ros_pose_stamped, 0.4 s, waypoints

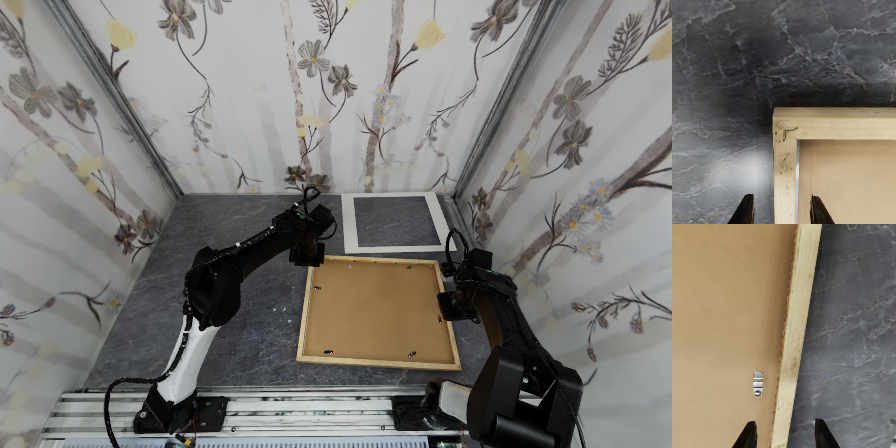R 225 -390 69, 14 -9 -99, 7 -99 10, 29. L 398 17 45, 14 -2 -99, -7 -100 1, 30. Camera -60 -60 803, 64 -1 -77, -1 -100 1
right_pose: {position: {x: 0.2249, y: -0.3902, z: 0.0685}, orientation: {x: 0.996, y: 0.039, z: 0.067, w: 0.046}}
right_gripper: {position: 0.0295}
left_pose: {position: {x: 0.3978, y: 0.0166, z: 0.0453}, orientation: {x: 0.997, y: -0.033, z: 0.072, w: 0.007}}
left_gripper: {position: 0.0302}

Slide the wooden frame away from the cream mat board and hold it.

right_pose: {position: {x: 0.1885, y: -0.3944, z: 0.0561}, orientation: {x: 0.998, y: -0.005, z: 0.056, w: 0.030}}
right_gripper: {position: 0.0297}
left_pose: {position: {x: 0.3991, y: 0.0157, z: 0.0521}, orientation: {x: 0.996, y: -0.023, z: 0.083, w: 0.014}}
left_gripper: {position: 0.0296}
